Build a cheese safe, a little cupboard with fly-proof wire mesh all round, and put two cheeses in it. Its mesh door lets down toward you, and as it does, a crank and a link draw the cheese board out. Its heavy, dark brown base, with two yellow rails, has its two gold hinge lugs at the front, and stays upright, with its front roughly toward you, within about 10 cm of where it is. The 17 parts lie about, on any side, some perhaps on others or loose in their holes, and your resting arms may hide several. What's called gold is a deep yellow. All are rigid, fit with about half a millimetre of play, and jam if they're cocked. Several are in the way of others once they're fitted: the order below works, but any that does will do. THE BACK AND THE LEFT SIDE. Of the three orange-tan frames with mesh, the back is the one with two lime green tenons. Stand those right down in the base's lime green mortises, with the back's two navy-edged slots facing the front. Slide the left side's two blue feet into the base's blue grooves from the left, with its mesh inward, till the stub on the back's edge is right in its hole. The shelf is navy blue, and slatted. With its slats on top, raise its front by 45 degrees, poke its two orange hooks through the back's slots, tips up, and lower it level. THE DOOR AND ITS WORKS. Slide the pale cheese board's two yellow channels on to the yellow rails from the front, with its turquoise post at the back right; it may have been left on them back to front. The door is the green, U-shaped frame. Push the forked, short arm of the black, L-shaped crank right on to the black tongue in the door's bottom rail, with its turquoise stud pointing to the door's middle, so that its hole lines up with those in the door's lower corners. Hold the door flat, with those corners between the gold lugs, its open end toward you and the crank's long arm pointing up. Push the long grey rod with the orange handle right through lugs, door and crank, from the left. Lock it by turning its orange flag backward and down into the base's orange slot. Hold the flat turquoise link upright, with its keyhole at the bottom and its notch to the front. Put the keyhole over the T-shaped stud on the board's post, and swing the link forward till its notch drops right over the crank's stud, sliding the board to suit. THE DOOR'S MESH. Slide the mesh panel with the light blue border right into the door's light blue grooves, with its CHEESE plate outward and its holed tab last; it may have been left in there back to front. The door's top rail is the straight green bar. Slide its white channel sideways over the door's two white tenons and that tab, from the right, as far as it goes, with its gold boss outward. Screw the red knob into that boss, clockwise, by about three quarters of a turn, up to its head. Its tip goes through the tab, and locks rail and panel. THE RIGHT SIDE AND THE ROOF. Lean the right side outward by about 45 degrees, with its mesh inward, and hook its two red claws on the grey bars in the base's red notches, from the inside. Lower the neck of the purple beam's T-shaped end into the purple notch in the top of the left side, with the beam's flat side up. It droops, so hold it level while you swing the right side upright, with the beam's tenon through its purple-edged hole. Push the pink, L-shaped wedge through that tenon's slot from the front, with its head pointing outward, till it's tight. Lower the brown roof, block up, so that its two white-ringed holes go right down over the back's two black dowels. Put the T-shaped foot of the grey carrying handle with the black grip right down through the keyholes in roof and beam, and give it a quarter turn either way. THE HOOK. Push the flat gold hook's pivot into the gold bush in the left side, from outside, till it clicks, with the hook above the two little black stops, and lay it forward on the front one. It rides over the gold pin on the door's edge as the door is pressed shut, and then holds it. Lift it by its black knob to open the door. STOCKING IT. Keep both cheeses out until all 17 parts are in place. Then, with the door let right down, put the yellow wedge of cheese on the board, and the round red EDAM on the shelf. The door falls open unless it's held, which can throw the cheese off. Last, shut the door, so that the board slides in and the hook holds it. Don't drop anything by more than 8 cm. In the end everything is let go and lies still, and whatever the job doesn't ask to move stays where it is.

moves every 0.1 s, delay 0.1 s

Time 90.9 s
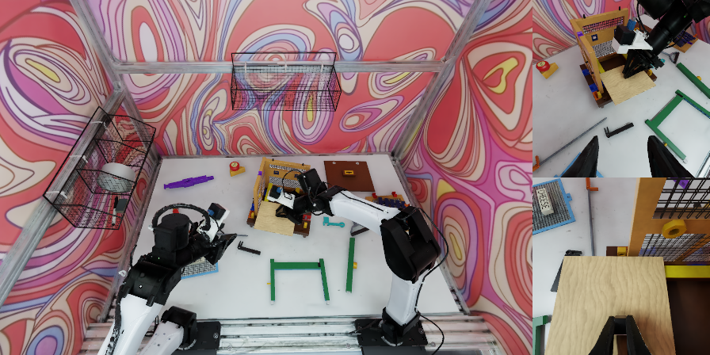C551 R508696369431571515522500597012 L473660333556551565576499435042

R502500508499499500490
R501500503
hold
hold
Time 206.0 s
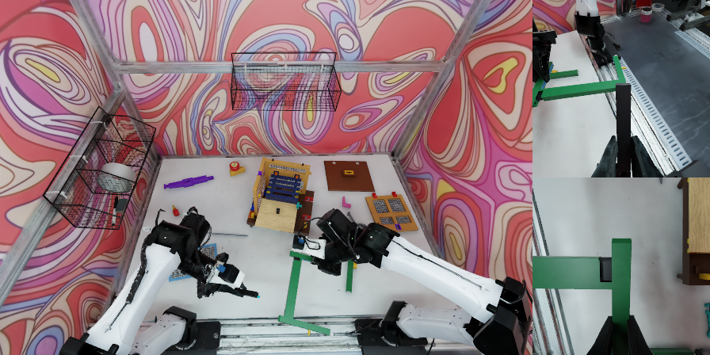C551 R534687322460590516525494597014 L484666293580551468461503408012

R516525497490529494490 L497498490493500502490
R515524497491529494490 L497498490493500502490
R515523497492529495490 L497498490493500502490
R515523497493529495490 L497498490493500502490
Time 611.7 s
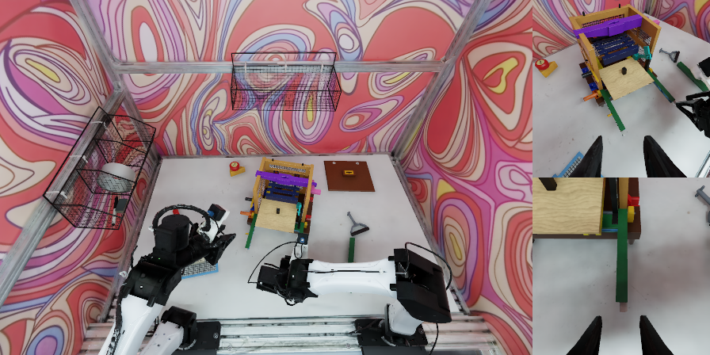C551 R523701328513572568598502479035 L473661333557551565576498435035

hold
hold
R502507508500501500500
R504512514501502499500
R504512513
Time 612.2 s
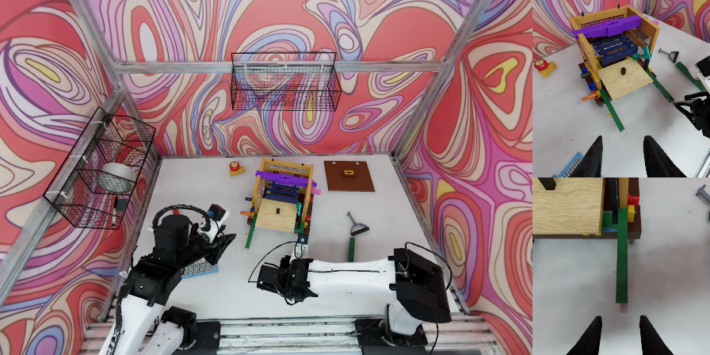C551 R524701329513572568598502479035 L473661333557551565576498435035

R501513512
R499514510
R500516511
R500515510
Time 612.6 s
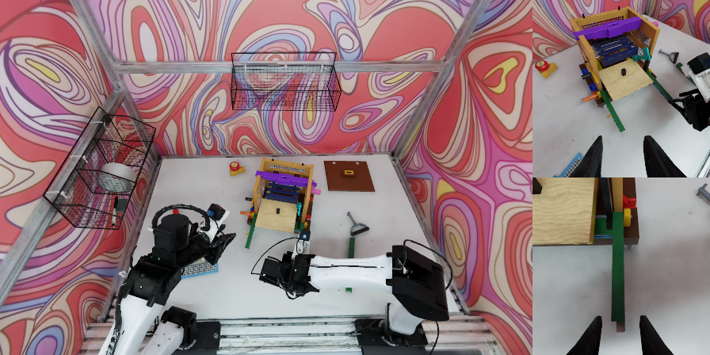C551 R526704333514572568597503477035 L473660333557551565576498435035

R499513509
R498510506
R498510505
R499511505
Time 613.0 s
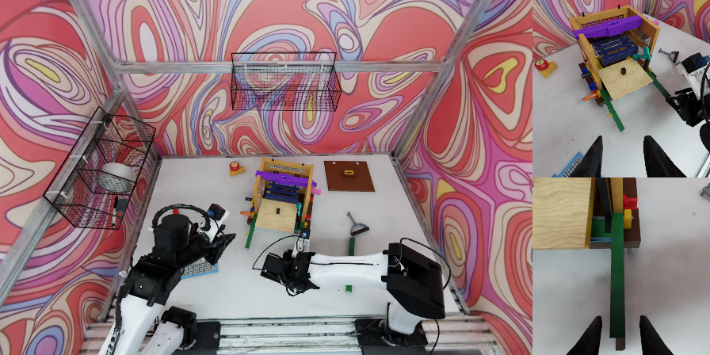C551 R526706335514572568597503477035 L473661333557551565576498435035

R500512506
R500511506
R499509504
R499508501
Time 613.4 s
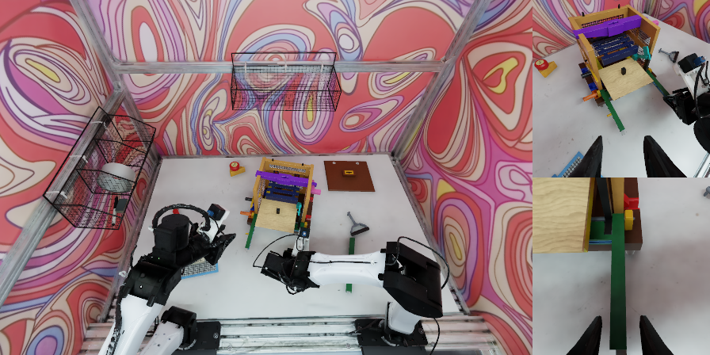C551 R526708337514572568597503477035 L473661333557551565576498435035

R499507500
R500507499
R500506500
R499503500
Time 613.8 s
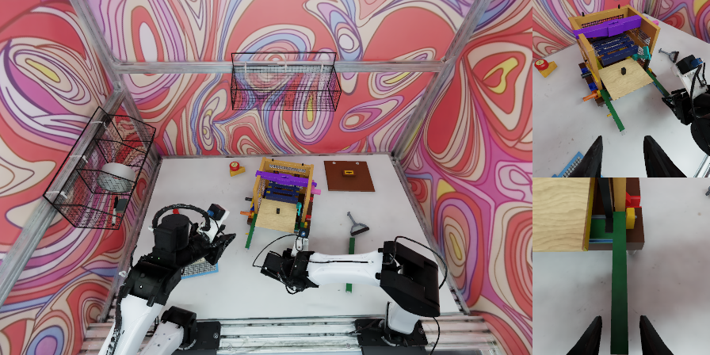C551 R526709337514572568597502478035 L473661333557551565576498435035

hold
hold
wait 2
R499499500500500500495
R499499500500500500495
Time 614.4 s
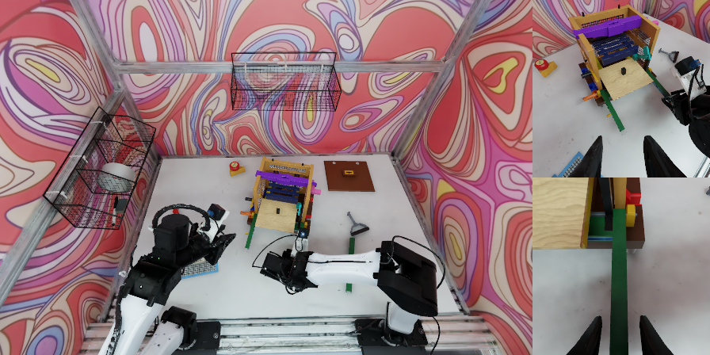C551 R526710337515572568597501478034 L473661333557551565576498435035

R499499500500500500494
R500499500500500500494
R499499500500500501494
R500499500500500501494
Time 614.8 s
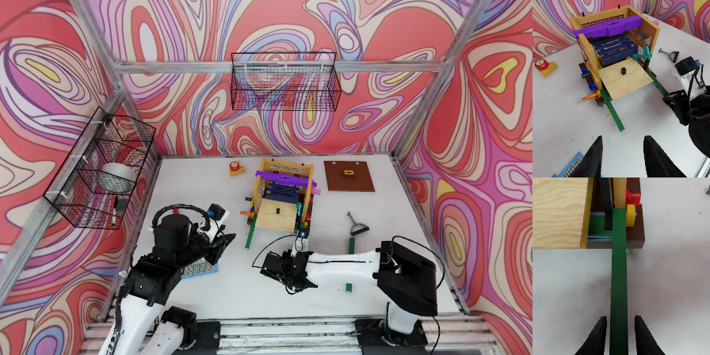C551 R526710337515572568597501478024 L473661333557551565576498435035

R499499500500500500494
R499499500500500500494
R499499500500500500494
R500499500500500500494
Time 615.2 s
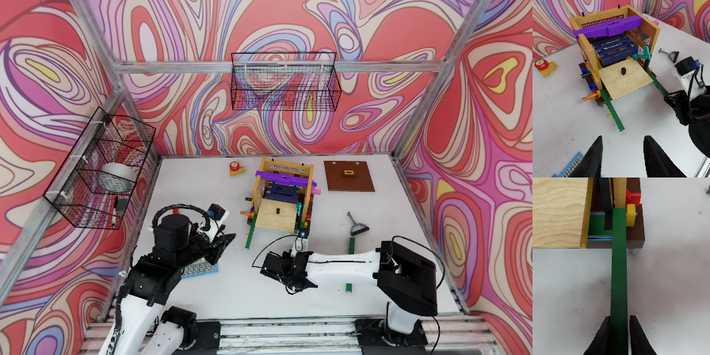C551 R526710337515572568597501478016 L473661333557551565576498435035

R500499500500500500495
R501500500500500500495
R500500500500500500495
R500500500500500500495
